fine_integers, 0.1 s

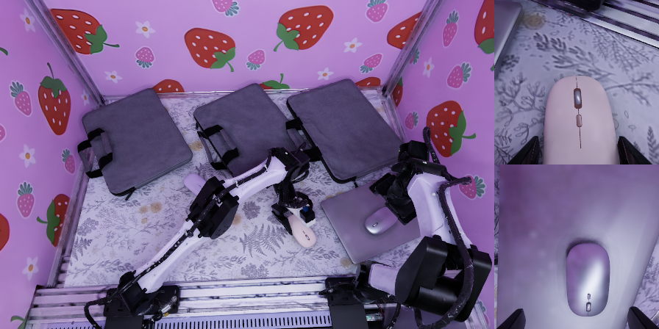R 213 -406 105, 8 -17 -98, -86 -50 1, 83. L 191 -151 22, -66 -34 -67, -46 89 0, 64. Camera -89 5 910, 49 -1 -87, -4 -100 -2
21302,-40550,10524,26240,-15087,2399,8290,19113,-15133,2150,5480,-22517,2371,6403

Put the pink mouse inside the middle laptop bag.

21322,-40558,10527,26240,-15088,2405,8422,19111,-14932,1330,5592,-22546,2196,6368
